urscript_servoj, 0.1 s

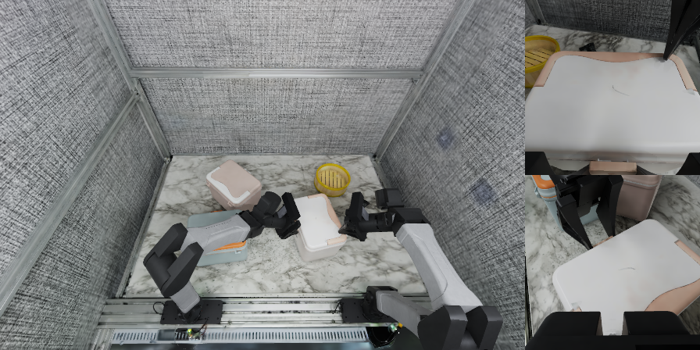R joints -1 63 54 -59 -45 -60, 217 -216 168, 28 70 -66, 93 -37 0, 0. L joints -46 95 57 4 25 17, 261 -54 118, 21 -83 -51, -97 -24 -1, 42. Camera -121 66 900, 63 -1 -77, -1 -100 0
servoj([-0.0163, 1.1049, 0.9460, -1.0311, -0.7814, -1.0526]) # right
rq_move(255) # right
servoj([-0.8044, 1.6545, 0.9863, 0.0682, 0.4406, 0.2931]) # left
rq_move(109) # left

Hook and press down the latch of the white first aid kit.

servoj([-0.0063, 1.1325, 0.9334, -1.0398, -0.7367, -1.0608]) # right
servoj([-0.8037, 1.6578, 0.9838, 0.0675, 0.4510, 0.2818]) # left
rq_move(128) # left
